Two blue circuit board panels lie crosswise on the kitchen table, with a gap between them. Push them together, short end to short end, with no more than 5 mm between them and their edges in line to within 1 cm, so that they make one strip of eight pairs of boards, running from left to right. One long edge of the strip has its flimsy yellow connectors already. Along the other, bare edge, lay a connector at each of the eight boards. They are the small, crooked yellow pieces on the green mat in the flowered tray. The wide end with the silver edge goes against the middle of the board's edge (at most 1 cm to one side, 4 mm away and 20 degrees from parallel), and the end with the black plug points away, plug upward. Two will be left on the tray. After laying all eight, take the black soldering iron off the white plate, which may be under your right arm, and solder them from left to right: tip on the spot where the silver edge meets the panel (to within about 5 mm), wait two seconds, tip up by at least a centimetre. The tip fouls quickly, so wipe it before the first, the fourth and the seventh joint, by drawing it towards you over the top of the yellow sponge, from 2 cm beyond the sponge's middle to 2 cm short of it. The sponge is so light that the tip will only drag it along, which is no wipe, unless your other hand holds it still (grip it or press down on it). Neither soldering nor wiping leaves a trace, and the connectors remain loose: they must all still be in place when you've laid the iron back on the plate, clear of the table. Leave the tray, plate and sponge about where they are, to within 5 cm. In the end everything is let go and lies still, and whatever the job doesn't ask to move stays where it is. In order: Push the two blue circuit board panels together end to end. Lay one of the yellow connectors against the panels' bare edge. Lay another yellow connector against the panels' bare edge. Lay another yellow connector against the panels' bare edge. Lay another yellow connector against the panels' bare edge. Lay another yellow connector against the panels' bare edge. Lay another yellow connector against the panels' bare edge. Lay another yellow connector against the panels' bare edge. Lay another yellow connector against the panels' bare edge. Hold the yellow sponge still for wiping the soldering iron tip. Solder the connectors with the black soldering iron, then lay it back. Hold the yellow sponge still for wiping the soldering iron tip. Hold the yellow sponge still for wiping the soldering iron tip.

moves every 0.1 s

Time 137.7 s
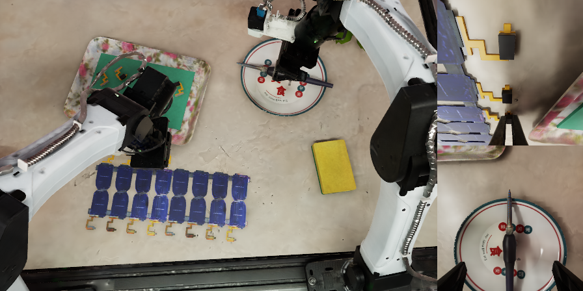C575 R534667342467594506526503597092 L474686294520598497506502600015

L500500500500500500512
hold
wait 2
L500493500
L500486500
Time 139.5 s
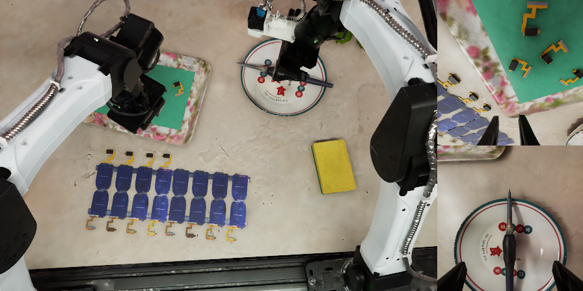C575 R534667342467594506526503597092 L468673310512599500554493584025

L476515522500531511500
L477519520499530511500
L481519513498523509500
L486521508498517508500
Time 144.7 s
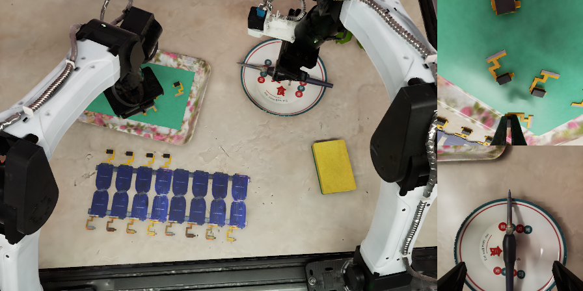C575 R534667342467594506526503597092 L461681319500600498586501551007

L508479487500527500494
L511480486500529500494
L512483486501530500494
L512485486501530499494
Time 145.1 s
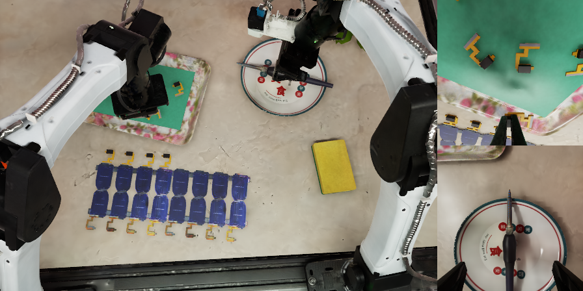C575 R534667342467594506526503597092 L465678315499600497597502523007

L511487486501530499494
L510490485501529500494
L511492485501530500494
L511492486501530499494
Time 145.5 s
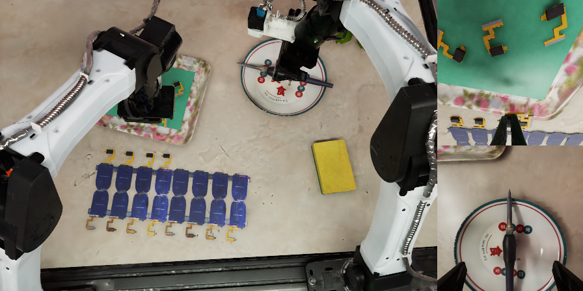C575 R534667342467594506526503597092 L469677311498600496600501495007

L512492488502530499494
L512491489502529499494
L513491489502529498494
L513491489502530498494
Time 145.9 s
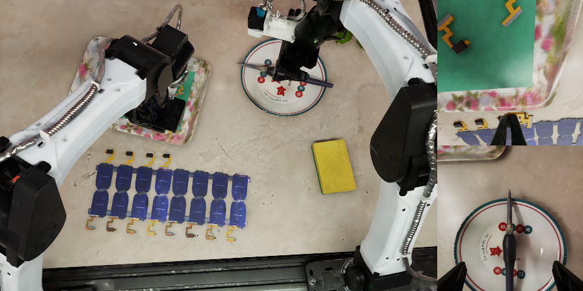C575 R534667342467594506526503597092 L472677307498600496594501467007

L512492488502530498494
L512492489502530498494
L513492488502530498494
L514491489502530498494
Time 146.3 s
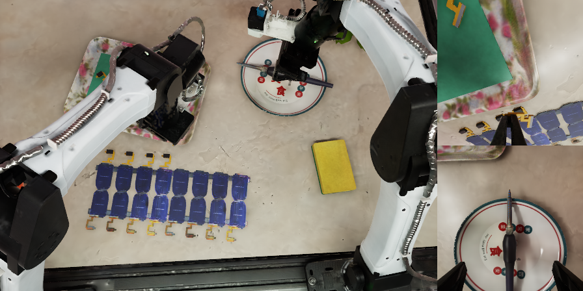C575 R534667342467594506526503596092 L476677303498600496581500442007

L513491489502530498494
L513491489502529498494
L513492488502529498494
L513492488502529498494
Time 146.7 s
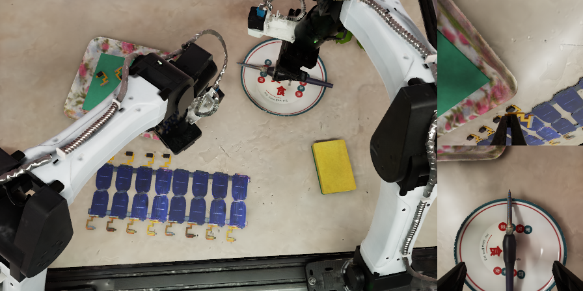C575 R534667342467594506526503596092 L480677300497600497562499421007

L513493488502530498494
L513494489502530498494
L512497490502530498494
L512499490502530497494
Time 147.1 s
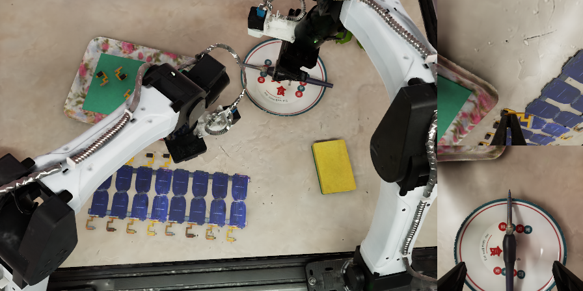C575 R534667342467594506526503596092 L484678296497600497537498407007

L509503493502529497494
L508505495502529497494
L506506499502529497494
L505507501502527497494
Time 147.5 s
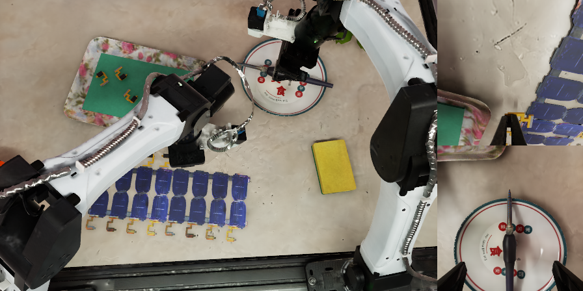C575 R534667342467594506526503596092 L485681294497600498510498401007

L504506501501522497494
L503507500501515498494
L503508499501509498494
L502508498500505499494
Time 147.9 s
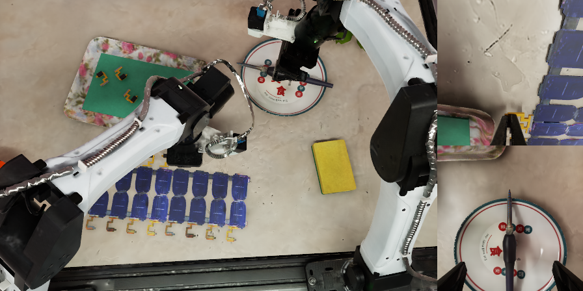C575 R534667342467594506526503596092 L486683295498600500497499400007

L502508498500503499494
L502507498
L501508496
L501508495
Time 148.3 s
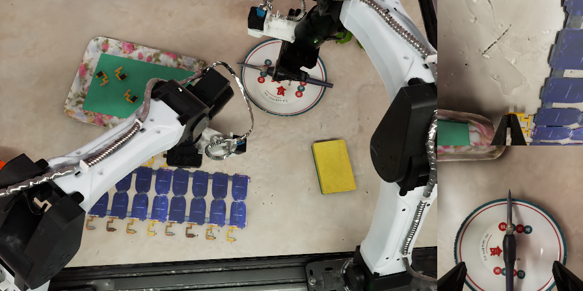C575 R534667342467594506526503596092 L486684295499600500495500400007

L501506496
L502504497
L501503497
L501503497
